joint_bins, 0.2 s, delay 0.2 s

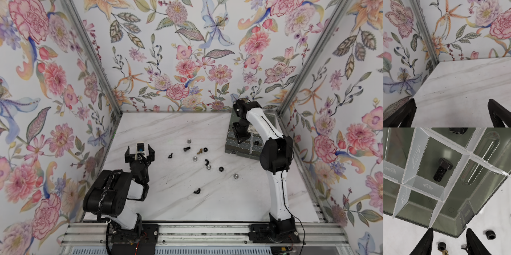R joints 13 134 129 -83 0 92, 447 -203 105, 1 0 -100, -98 -18 -1, 42. L joints -7 91 11 77 -23 12, 361 329 143, 96 29 -5, 27 -94 -23, 95. Camera -126 57 890, 64 0 -77, 0 -100 0

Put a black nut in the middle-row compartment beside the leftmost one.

142 125 117 134 128 91 115 128 128 128 128 128 128 255
